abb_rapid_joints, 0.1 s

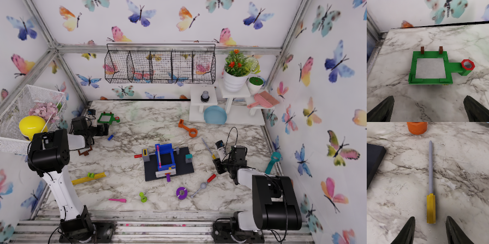R joints -1 82 25 9 -17 -20, 316 -259 43, 63 29 -72, 42 -91 0, 40. L joints 14 122 63 28 12 10, 527 398 57, 86 0 -51, -3 -100 -4, 95. Camera -125 -75 881, 63 -1 -77, 0 -100 1
T_ROB_R: MoveAbsJ [-1.1,82.4,24.6,8.5,-17.4,-19.7], vmax, fine, tool0;
T_ROB_R: g_MoveTo 40.3;
T_ROB_L: MoveAbsJ [13.9,121.9,63.1,27.8,12.0,9.6], vmax, fine, tool0;
T_ROB_L: g_MoveTo 95.1;

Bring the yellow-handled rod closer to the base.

T_ROB_R: MoveAbsJ [-0.7,83.5,24.9,8.5,-16.3,-19.5], vmax, fine, tool0;
T_ROB_R: g_MoveTo 40.9;
T_ROB_L: MoveAbsJ [13.9,121.9,63.1,27.7,12.0,9.6], vmax, fine, tool0;
T_ROB_L: g_MoveTo 95.8;
